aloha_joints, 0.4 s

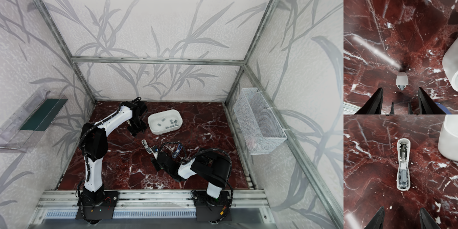R joints 61 100 27 39 16 10, 227 17 39, 62 57 -54, 67 -74 -1, 47. L joints -25 119 102 -75 4 -67, 347 123 104, -6 -4 -100, 65 -76 -1, 50. Camera -130 -64 901, 63 -2 -78, -1 -100 3
[-0.443, 2.075, 1.787, -1.315, 0.065, -1.166, 0.54, 1.069, 1.743, 0.474, 0.676, 0.283, 0.183, 0.51]

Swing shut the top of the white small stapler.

[-0.455, 2.114, 1.785, -1.298, 0.089, -1.186, 0.54, 1.062, 1.810, 0.482, 0.768, 0.299, 0.173, 0.52]
